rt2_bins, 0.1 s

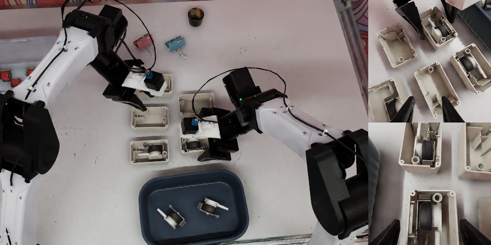R 301 -73 36, -8 60 -79, 99 14 1, 78. L 383 62 98, -26 -56 -79, -91 42 1, 34. Camera 10 -15 878, 38 -2 -93, 1 -100 2

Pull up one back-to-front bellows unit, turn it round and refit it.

0 128 128 128 128 128 128 42 128 128 128 128 128 127 165
